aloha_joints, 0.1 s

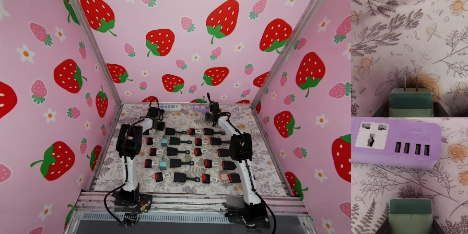R joints 19 153 133 -32 8 9, 629 -120 27, 63 7 -77, 11 -99 0, 40. L joints -4 122 82 -19 6 11, 503 253 21, 50 -15 -85, -29 -96 0, 51. Camera -108 49 903, 62 9 -78, 13 -99 -1
[-0.073, 2.131, 1.430, -0.339, 0.113, 0.199, 0.54, 0.324, 2.663, 2.324, -0.555, 0.137, 0.155, 0.41]

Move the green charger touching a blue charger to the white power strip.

[-0.072, 2.129, 1.428, -0.345, 0.114, 0.196, 0.53, 0.325, 2.657, 2.319, -0.552, 0.139, 0.157, 0.29]
